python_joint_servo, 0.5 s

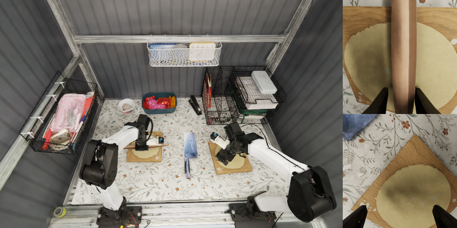R joints 17 77 49 -45 0 -29, 262 -219 84, 27 9 -96, 70 -70 13, 88. L joints -17 100 64 -43 -5 74, 337 218 46, 21 0 -98, -98 -1 -21, 35. Camera -117 65 882, 63 -1 -77, -2 -100 -1
right.servo_j([0.299, 1.344, 0.856, -0.780, 0.002, -0.501])
right.gripper.move(0.088)
left.servo_j([-0.295, 1.739, 1.120, -0.744, -0.086, 1.287])
left.gripper.move(0.035)

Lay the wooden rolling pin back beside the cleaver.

left.servo_j([-0.267, 1.895, 1.323, -0.817, -0.074, 1.321])
left.gripper.move(0.034)
